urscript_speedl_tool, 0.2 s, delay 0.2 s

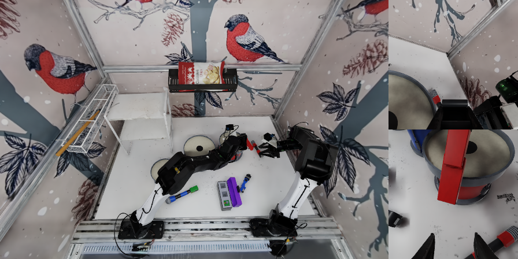R 382 771 500, -76 63 18, 24 1 97, 44. L 269 692 536, 64 18 75, 64 -67 -38, 25. Camera 879, 0 76 65, 100 0 0

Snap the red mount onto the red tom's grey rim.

speedl(in_tool([0.000, 0.000, 0.000, 0.00, 0.00, 0.00]), a=5) # right
rq_move(135) # right
speedl(in_tool([-0.002, -0.020, 0.003, 0.10, 0.01, 0.05]), a=5) # left
rq_move(255) # left
